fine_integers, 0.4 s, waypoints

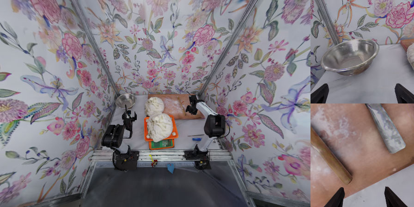R 391 -320 98, 24 -14 -96, -46 -89 2, 59. L 368 323 131, 98 16 -9, 14 -97 -20, 93. Camera -127 59 893, 63 0 -78, 0 -100 0
39104,-32030,9845,29445,-7197,4058,5863,36848,32349,13061,-21561,373,-19352,9320

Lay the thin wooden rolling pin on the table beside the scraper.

49533,-27516,8905,31195,1100,4644,5911,36852,32351,13075,-21557,371,-19358,9320
